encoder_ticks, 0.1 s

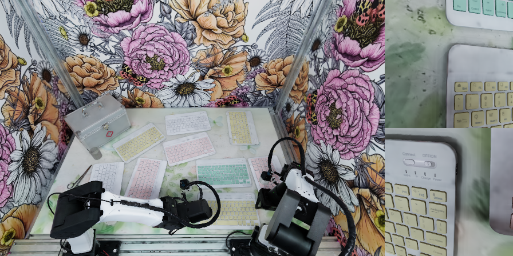R joints -32 76 40 -65 -15 -33, 142 -343 50, -3 31 -95, -1 -95 -31, 40. L joints -79 104 60 -20 -24 -79, 144 -77 45, 48 -31 -82, -1 -94 35, 41. Camera -147 -66 877, 65 0 -76, -1 -100 0
1689,2910,2503,1304,1880,1673,40,1151,3233,2733,1822,1772,1154,41

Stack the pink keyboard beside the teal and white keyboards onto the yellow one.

1686,2905,2515,1284,1856,1664,40,1153,3219,2750,1811,1770,1157,40
